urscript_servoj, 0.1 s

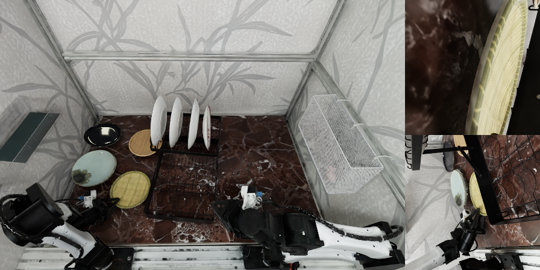R joints 84 34 43 -43 29 108, 104 -95 254, 56 67 -49, -32 -37 -87, 28. L joints 50 96 18 -16 64 3, 211 319 21, 67 -60 -44, 34 -28 90, 26. Camera -114 -41 887, 63 -2 -78, -1 -100 1
servoj([1.4689, 0.5992, 0.7515, -0.7425, 0.5117, 1.8922]) # right
rq_move(180) # right
servoj([0.8749, 1.6793, 0.3174, -0.2782, 1.1152, 0.0523]) # left
rq_move(184) # left

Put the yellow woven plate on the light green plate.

rq_move(178) # right
servoj([0.8913, 1.7127, 0.3050, -0.2078, 1.1136, 0.0521]) # left
rq_move(244) # left
